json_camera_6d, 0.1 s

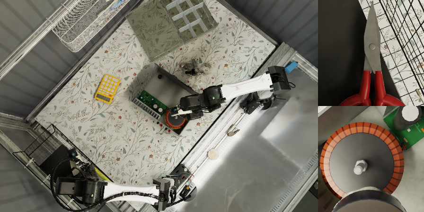R 121 23 1340, -38 25 89, -27 -95 16, 60. L -316 249 1145, -40 -17 90, 87 -37 32, 15. Camera 1468, 0 -15 -99
{"right": {"position": [0.121, 0.023, 1.340], "rotation": [-0.885, 0.181, -0.428, -0.271, -0.950, 0.157], "gripper": 0.060}, "left": {"position": [-0.316, 0.249, 1.145], "rotation": [-0.277, -0.914, -0.296, 0.872, -0.369, 0.323], "gripper": 0.015}}

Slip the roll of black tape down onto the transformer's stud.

{"right": {"position": [0.126, 0.027, 1.338], "rotation": [-0.887, 0.164, -0.432, -0.248, -0.958, 0.147], "gripper": 0.019}, "left": {"position": [-0.311, 0.249, 1.154], "rotation": [-0.303, -0.912, -0.276, 0.878, -0.379, 0.291], "gripper": 0.000}}
